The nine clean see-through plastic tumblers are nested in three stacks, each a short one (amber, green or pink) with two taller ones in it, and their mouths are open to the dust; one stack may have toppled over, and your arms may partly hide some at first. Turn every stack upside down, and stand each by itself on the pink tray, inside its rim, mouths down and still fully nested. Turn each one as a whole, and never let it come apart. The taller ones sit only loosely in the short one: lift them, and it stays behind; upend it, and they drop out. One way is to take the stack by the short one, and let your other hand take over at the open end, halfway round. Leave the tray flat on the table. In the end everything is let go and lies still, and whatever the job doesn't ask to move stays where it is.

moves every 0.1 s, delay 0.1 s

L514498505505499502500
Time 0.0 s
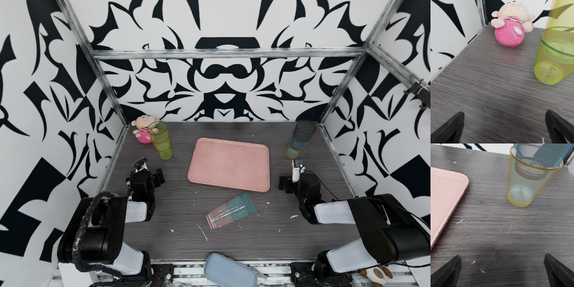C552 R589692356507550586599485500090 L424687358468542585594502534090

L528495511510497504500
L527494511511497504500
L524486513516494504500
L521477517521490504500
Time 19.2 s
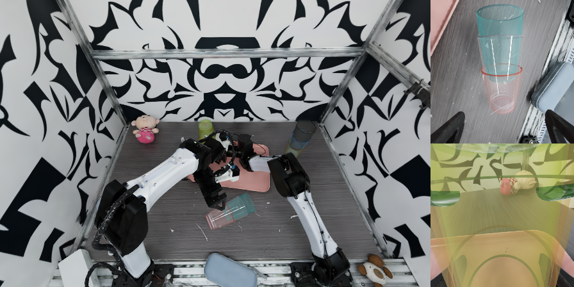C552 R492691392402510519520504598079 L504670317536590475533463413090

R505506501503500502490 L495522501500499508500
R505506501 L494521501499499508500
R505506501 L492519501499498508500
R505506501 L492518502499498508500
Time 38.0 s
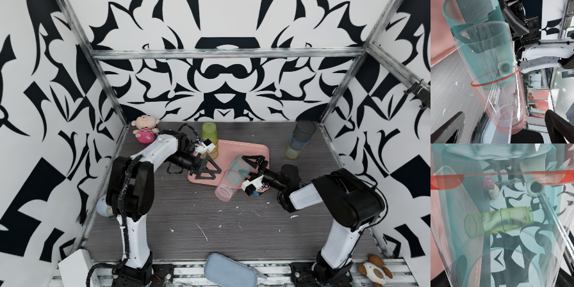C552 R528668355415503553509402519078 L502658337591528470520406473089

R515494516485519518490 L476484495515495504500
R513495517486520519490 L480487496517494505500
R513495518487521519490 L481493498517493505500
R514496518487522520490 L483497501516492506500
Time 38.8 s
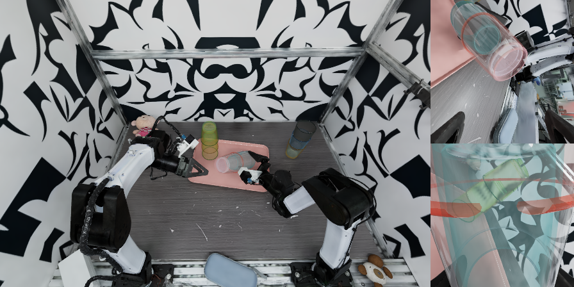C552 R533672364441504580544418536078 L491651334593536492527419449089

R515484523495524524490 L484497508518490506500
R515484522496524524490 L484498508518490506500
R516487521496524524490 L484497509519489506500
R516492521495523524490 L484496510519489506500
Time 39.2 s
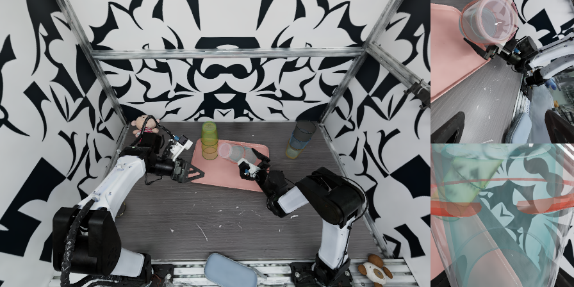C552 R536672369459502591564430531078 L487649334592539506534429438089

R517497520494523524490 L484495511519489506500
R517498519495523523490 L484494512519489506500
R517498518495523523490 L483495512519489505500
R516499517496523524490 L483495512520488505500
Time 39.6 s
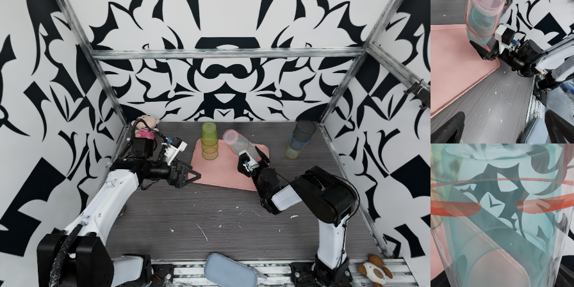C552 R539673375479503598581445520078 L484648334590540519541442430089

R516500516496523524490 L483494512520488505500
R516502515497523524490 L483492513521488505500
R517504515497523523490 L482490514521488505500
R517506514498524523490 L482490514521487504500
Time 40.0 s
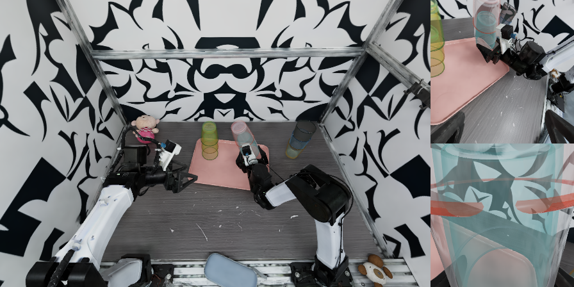C552 R541675380499507600593462504078 L480648334587537533548455425089

R517508513498524523490 L482489514521487504500
R516511511499524522490 L482489513521487504500
R515514510499523521490 L482487514522487504500
R515520508499522519490 L482486514522487504500
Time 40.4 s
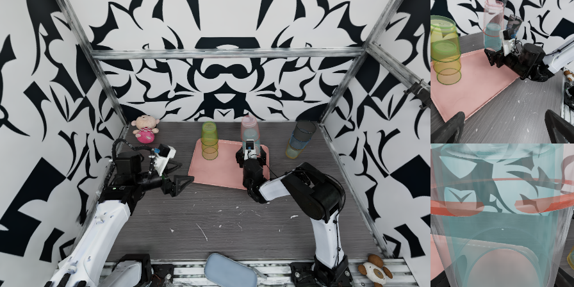C552 R545677384519511598597481484078 L476647334583533546555469422089

R514525506499520517490 L481486514521487503500
R512529502500515512490 L483485514519488503500
R509529500500510507490 L484485514517489502500
R507525498501506504490 L487486513515491502500
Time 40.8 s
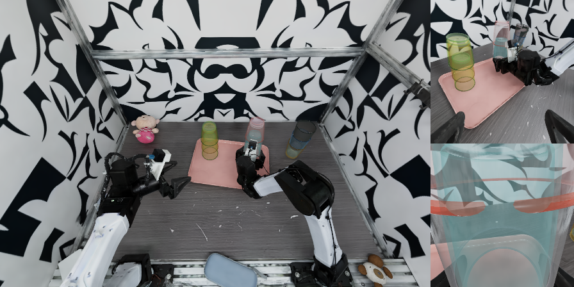C552 R547685386532517593595495468078 L473646335578526556561482423089

R504516500502504503490 L488487512513491502500
R503505501504503503490 L489488510510492502500
R502499502505503503490 L490488509509492501500
R501497503506503503490 L490489509509492501500
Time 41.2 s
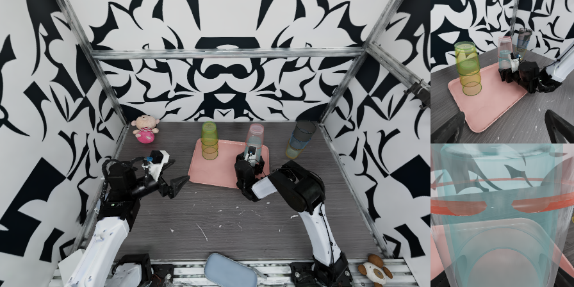C552 R548694385534520592594494467078 L472645336577522560564489424089

R501499503505503503490 L489491509508492501500
R502501502505503503490 L489491509508493501500
R502502502504503502490 L489490509508493501500
R502505501503502502490 L490490508508493501500
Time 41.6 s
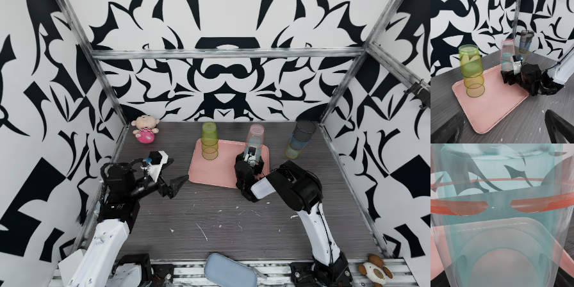C552 R548695386534518592594496466078 L471644336575520563565492424089

R502504501502502501490 L492490507507493501500
R503504500 L492490508507494501500
R503504500 L492491508506494501500
R503504500 L492492508505494500500
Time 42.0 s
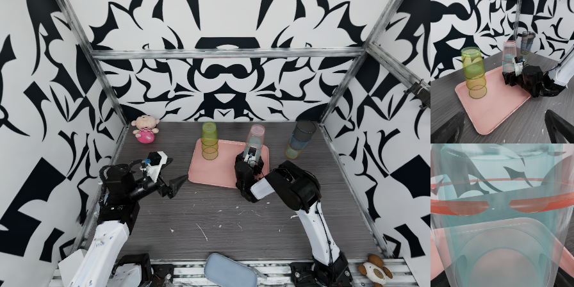C552 R548695386534517593594499466078 L470644336574519564566495425089

R503504499 L493494507504495500500
R503504499 L495496504502496500500
R503504499 L498497502
R503503499 L499498501
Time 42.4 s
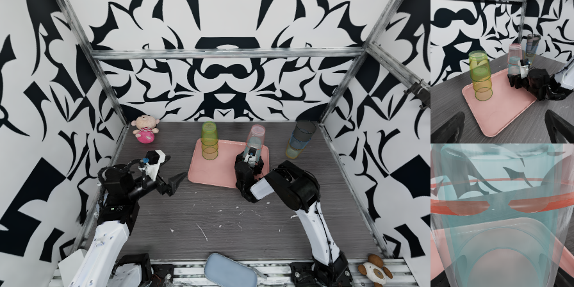C552 R548695386534516593594500465078 L469642338571517568569497428089

R502503499
R502503499
R502503499
R502503499
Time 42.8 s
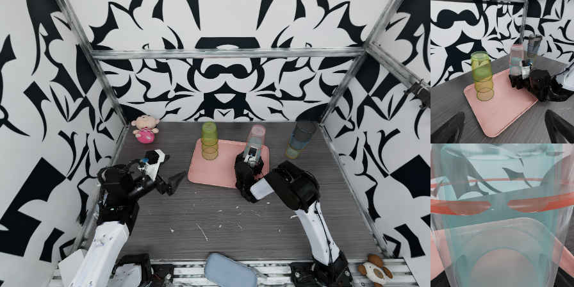C552 R548695386535516592594500465078 L468642338571517569570498429089

R502503499
R502503499
R502503499
R502503499
R502503500
R501503499
R501503499
R501503499
R501503499
R501503499
R501503499
R501503499
R500503499
R501502499499500499514
R501502500499500499513
R500503500499500499512
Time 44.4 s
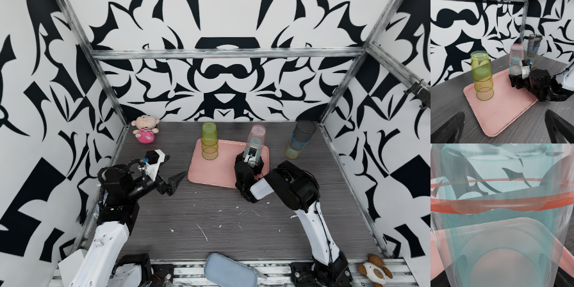C552 R548695386536516592593500464083 L468642338571517569570497429089

R498503500
R497503500
R498503501
R496499498
R495494495
R491488483498498500500
R488483471497499500500
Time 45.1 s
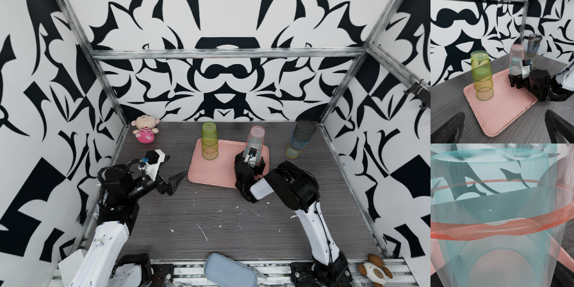C552 R549695385537515592593499463089 L468642338571517569570497429089

R484476461495499501500
R481470459496499503500
R487468468498501506500
R504464471502503508500
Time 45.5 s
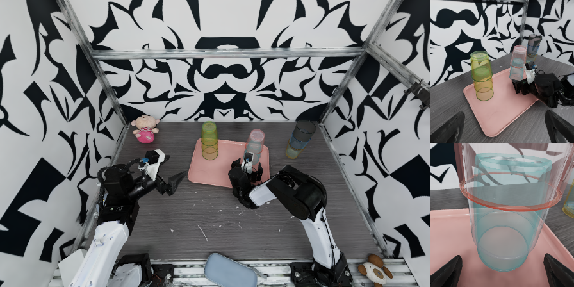C552 R543693374534522591594491467089 L468642338571517569570497429089

R518462471505504508500
R525463470506503507500
R530464477508504508500
R534464483511505509500
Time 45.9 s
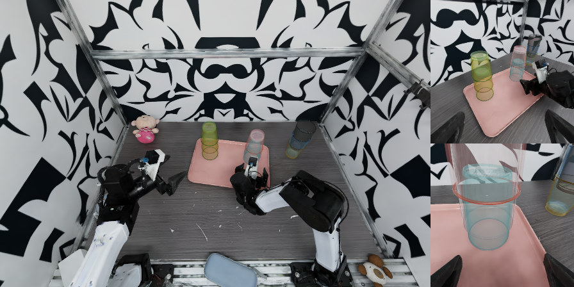C552 R548689364535526590594488467089 L468642338571517569570497428089

R538466487512506509500
R542467497514507509500
R543467506515508509500
R542467512517508509500
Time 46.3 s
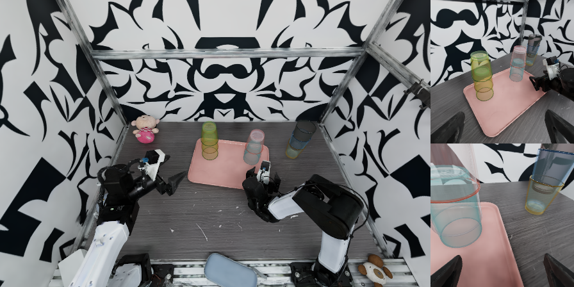C552 R561687359539524589592487463089 L468642338571517569570497428089

R526468510515505509500
R522471514516504508500
R524476519515504507500
R532481522515505506500
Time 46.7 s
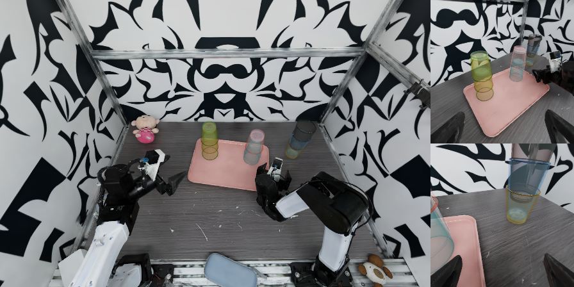C552 R572684361547518586588490454089 L468642338571517569570497428089

R525483517513503505500
R519484518514502504500
R514484519515500504500
R515487521515501504500
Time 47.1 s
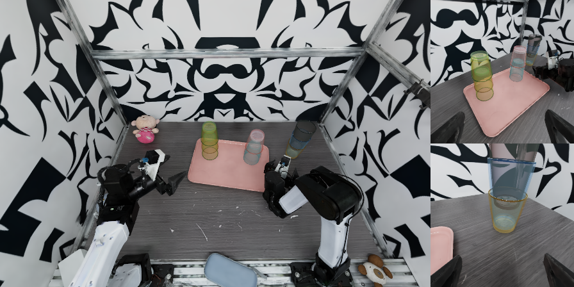C552 R582686366553515584585489448089 L468642338571517569570497428089

R515484520515501504500
R510478519516500505500
R504477515515499505500
R503478514513499505500
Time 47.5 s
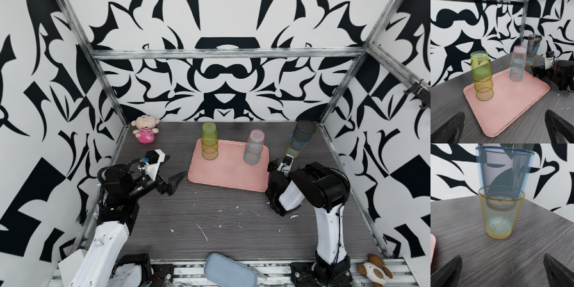C552 R588689370556511582583490445089 L468642338571517569570497428089

R503478513511498504500
R503479514511498504500
R503480514511498505500
R502480514511498505500
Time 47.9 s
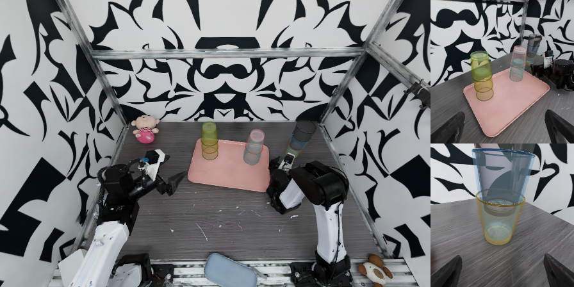C552 R590689372556509582583490445089 L468642338571517569570497428089

R502481514510498505500
R501481512510498505500
R500481509510498505500
R498481507509498504500
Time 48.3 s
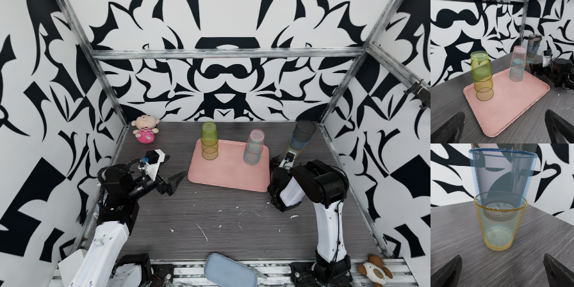C552 R591689375556509583583491445089 L468642338571517569570497428089

R498481506509498504500
R498481506509498504500
R498481506510499505500
R499481505509499504500
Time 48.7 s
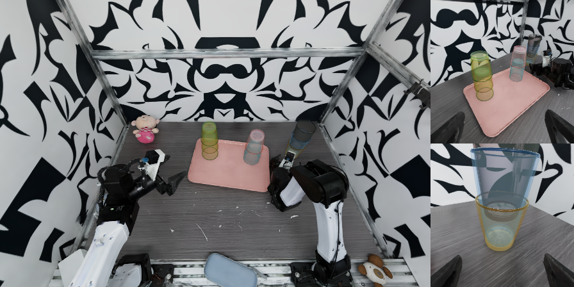C552 R591689375555508583583491446089 L468642338571517569570497428089

R499483504508499504500
R500487502506500503500
R500490501505500502500
R499492501503500502500
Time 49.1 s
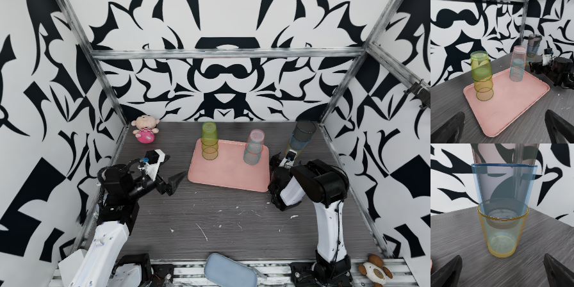C552 R591686376554505584584495446089 L468642338571517569570497428089

R499494501
R500495500
R500498500
hold
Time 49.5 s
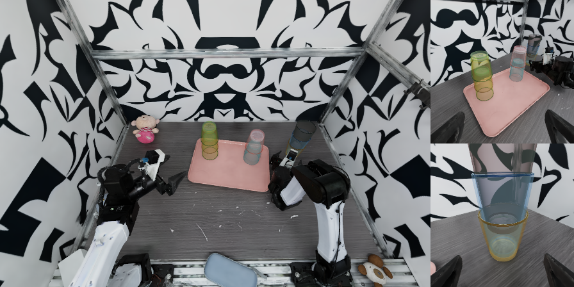C552 R591684376554504584584499446089 L468642338571517569570497428089

R500502500
R500502500
R500503500
R500502500
R500503500
R500502500
hold
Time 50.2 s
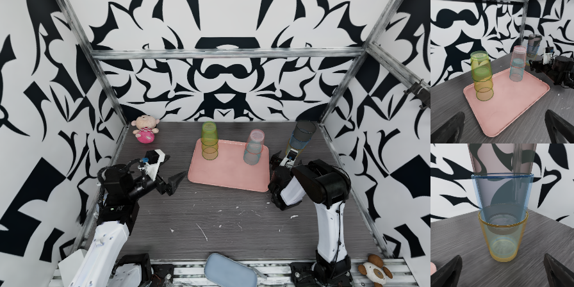C552 R591684376554504584584499446089 L468642338571517569570497428089

hold
hold
hold
hold
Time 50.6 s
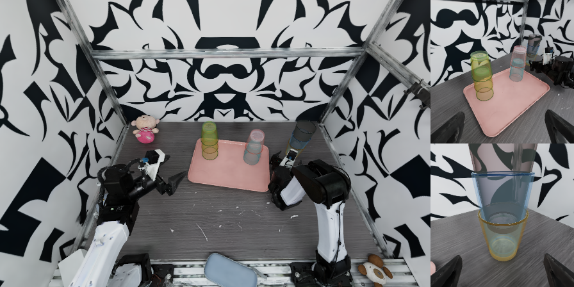C552 R591684376554504584584498446089 L468642338571517569570497428089

R507501510
R514502519502500500500
R519503527
R518509526500499498500
R509516518497498497500
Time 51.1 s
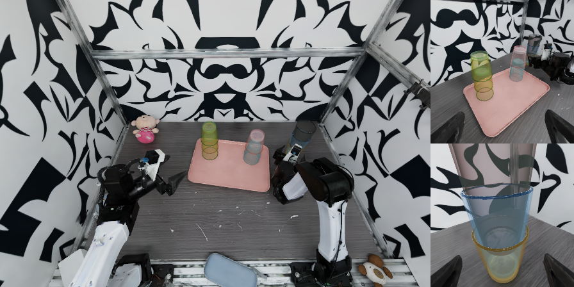C552 R596680382556500583583503444089 L468642338571517569570497428089

R505519514496497496500
R504518512496498496500
R505516512496498496500
R506515510496499497500
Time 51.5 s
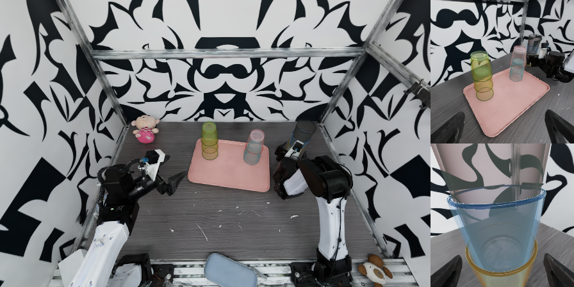C552 R599681388556499583583503444089 L468642338571517569570497428089

R504515508496499497500
R503516508495499497500
R503518507495499497500
R504518507494499497500
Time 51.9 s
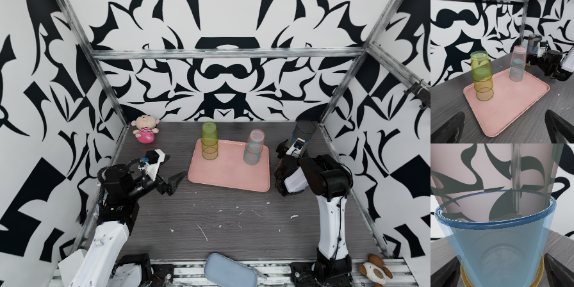C552 R601680391556498583583504444089 L468642338571517569570497428089

R504518507495499498500
R503518505495499498500
R501518503495499498500
R500519500495499498500
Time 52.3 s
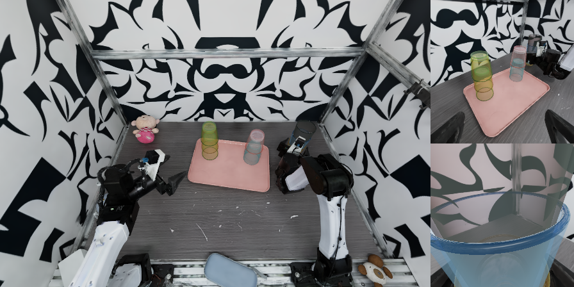C552 R602680393556498583583504444089 L468642338571517569570497428089

R499518500495499498500
R499518500495499498500
R499518499495499498500
R500515499496499498500
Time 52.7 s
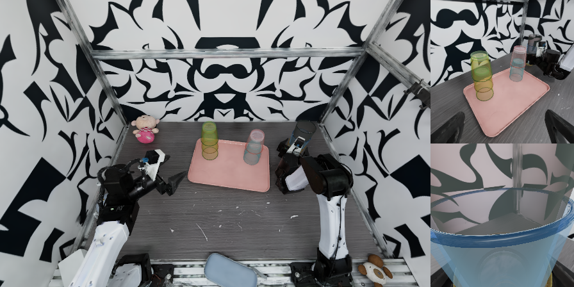C552 R602682393555499583583502445089 L468642338571517569570497428089

R500508500
hold
hold
hold
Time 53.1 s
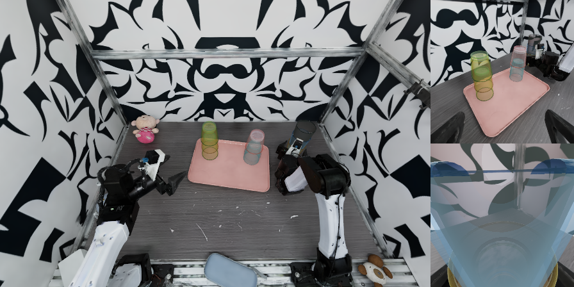C552 R602685393554501584584499446089 L468642338571517569570497428089

hold
hold
hold
R500499499501501500460
R500499499501501500460
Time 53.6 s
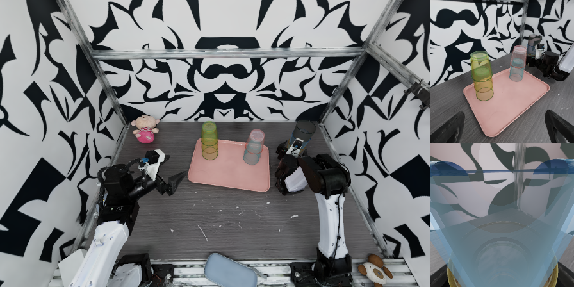C552 R602685393554501584584499446085 L468642338571517569570497428089

R500499500501500500460
R500499500501500500460
R500499500501500500460
R500491500 L505501501504502502500
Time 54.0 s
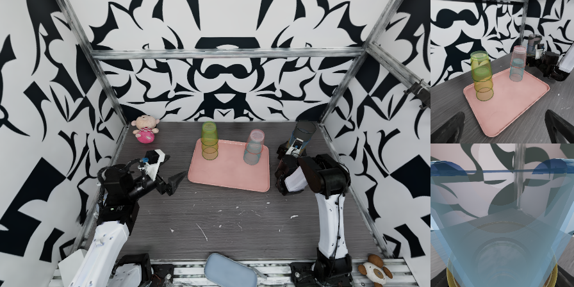C552 R602685393554501584584499446080 L468642338571517569570497428089

R500483500 L509503502507504503500
R497471495498497503490 L514504504511506505500
R493460491496493505490 L517507504515507507500
R489456484495489509490 L520509503517508509500
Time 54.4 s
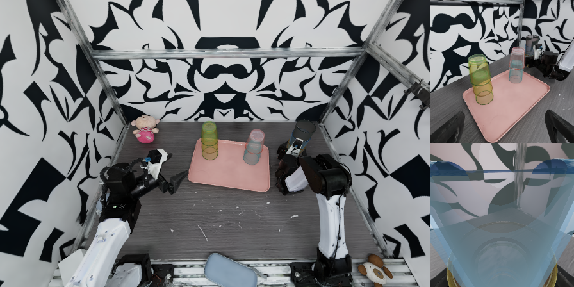C552 R602685392554504584584497447080 L471642339573515567567502426089

R485455483497486513490 L520511503519508509500
R482466481496484516490 L521509504521508510500
R480479478493482517490 L520509504522508510500
R480488476490482517490 L521508503523508510500
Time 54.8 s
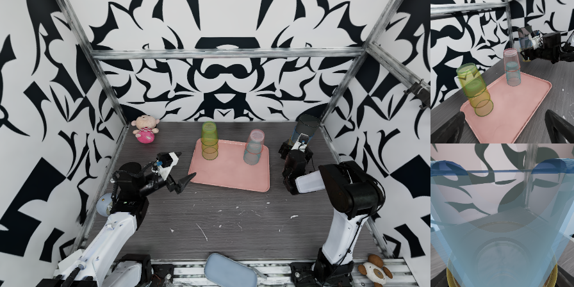C552 R598674386541515590591502458080 L478644341579511560558519421089

R479491474490481518490 L521507503524508509500
R477490473490481519490 L522508502524509509500
R476489472490480519490 L522508502524509509500
R475489471490480520490 L523507500524509509500
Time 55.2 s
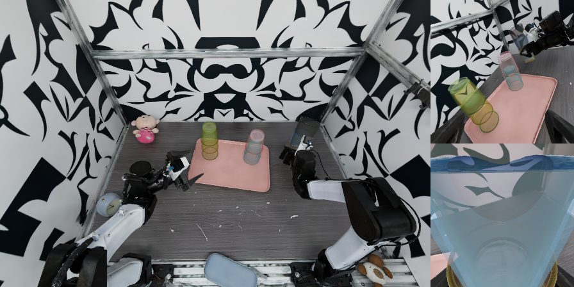C552 R592673379521532592596511474080 L485647343584506554548538421089

R474490470490480520490 L523505500525509509500
R474492469489480520490 L523503501525509508500
R473493468489480519490 L523501502526509508500
R472492467489480519490 L524499503527510507500
